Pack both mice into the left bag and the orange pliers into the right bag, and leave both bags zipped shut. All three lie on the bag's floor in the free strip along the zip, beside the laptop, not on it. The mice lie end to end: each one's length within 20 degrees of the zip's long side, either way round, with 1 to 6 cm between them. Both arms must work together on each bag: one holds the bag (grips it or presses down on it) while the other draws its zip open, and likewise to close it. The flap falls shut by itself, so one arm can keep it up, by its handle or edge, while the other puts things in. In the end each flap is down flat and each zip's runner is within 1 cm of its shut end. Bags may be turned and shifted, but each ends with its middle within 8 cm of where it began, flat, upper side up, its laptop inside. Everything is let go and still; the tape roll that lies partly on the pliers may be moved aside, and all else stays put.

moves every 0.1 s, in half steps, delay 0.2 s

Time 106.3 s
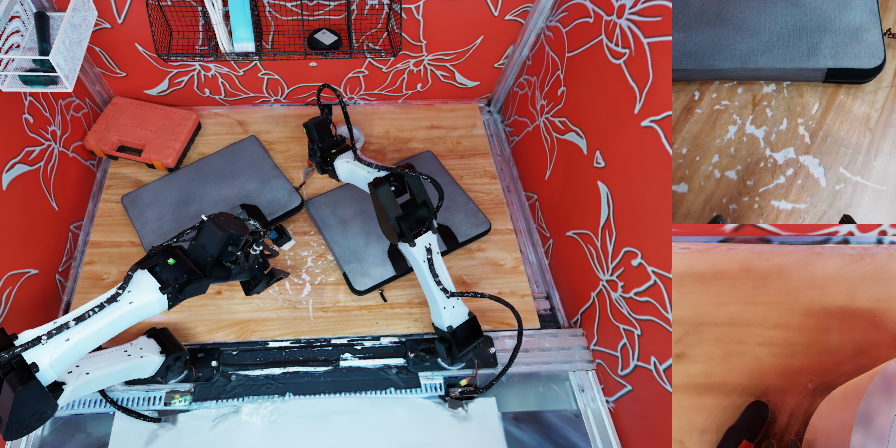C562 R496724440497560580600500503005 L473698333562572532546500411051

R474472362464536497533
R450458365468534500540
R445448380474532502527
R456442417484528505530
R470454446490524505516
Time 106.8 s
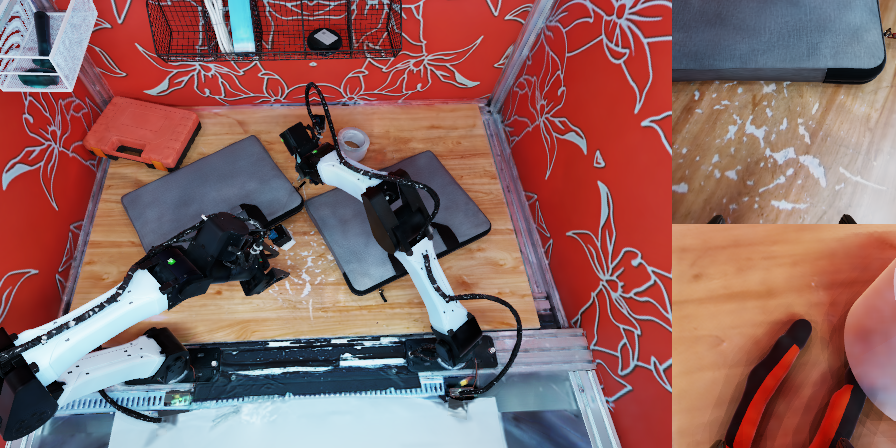C562 R489720422508572569599500488054 L473698333562572532546500411051

R495492466490518499508
R518518477489512493500
R527524484491508491500
R521514488495506490500
R517512491495504492500
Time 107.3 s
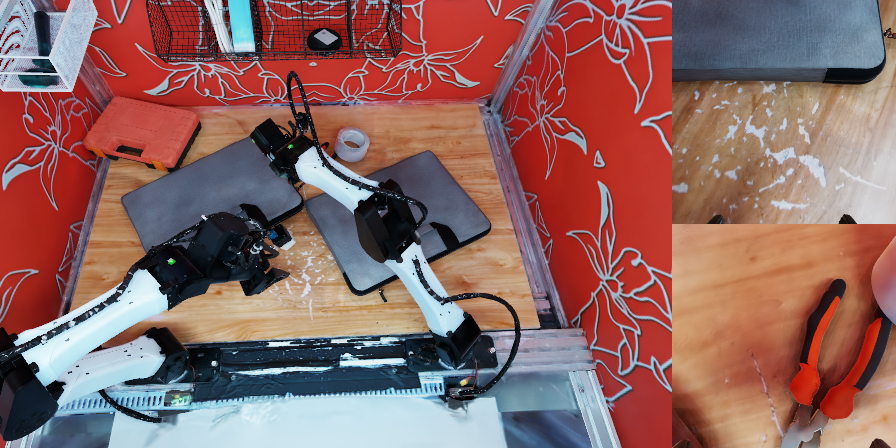C562 R480711413509575566598506479077 L473698333562572532546500411051

R518510493495504492500
R514508495498502494500
R510506497
R506506500
hold
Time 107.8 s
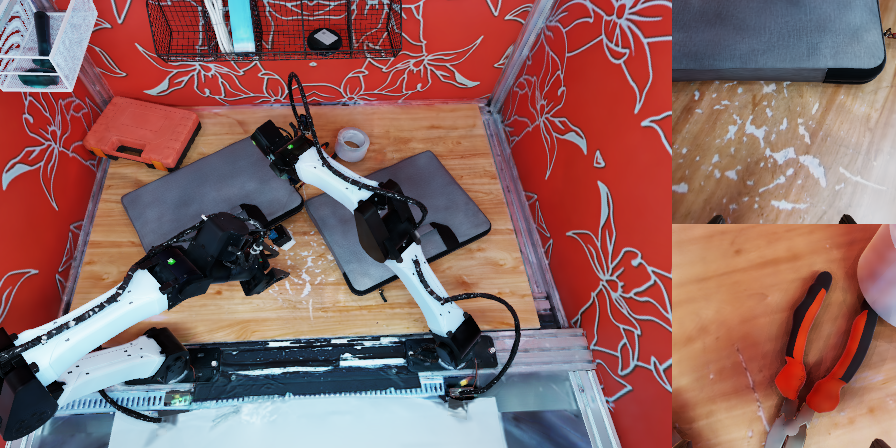C562 R481712412512576564597503477077 L473698333562572532546500411051

hold
hold
R515498509502502500484
R531498516504504500484
R554496522504508500467
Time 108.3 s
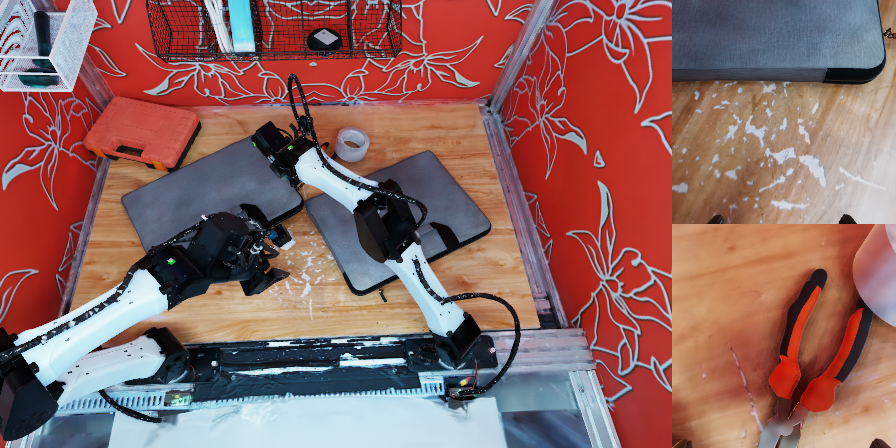C562 R482713412514576564597502477074 L473698333562572532546500411051

R566482525506508500475
R564458531510508503464
R559438534515506507476
R543444539517504509480
R533462540515502507492
